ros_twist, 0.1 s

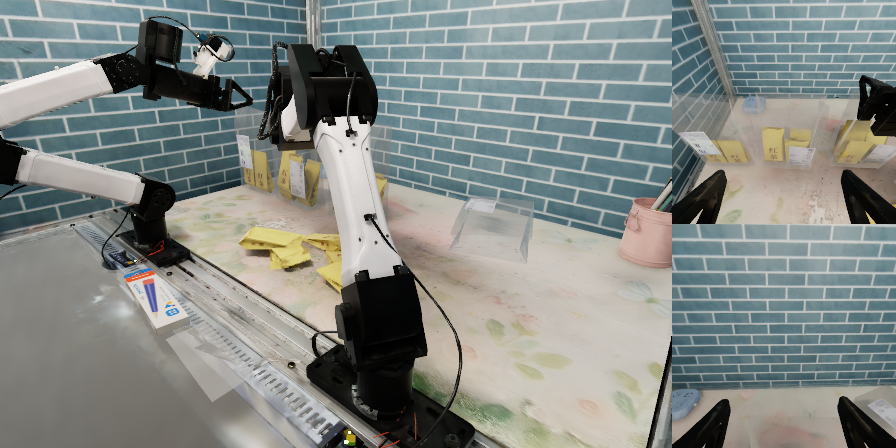R 407 123 280, 99 -3 10, -3 -100 1, 81. L 235 301 292, 96 1 -27, 1 -100 0, 88. Camera -292 -502 377, 67 63 -39, 68 -73 0

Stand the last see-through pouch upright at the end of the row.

right_twist: {linear: {x: -0.058, y: -0.116, z: 0.009}, angular: {x: 0.33, y: 0.03, z: -0.01}}
right_gripper: {position: 0.081}
left_twist: {linear: {x: 0.000, y: 0.000, z: 0.000}, angular: {x: 0.00, y: 0.00, z: 0.00}}
left_gripper: {position: 0.089}
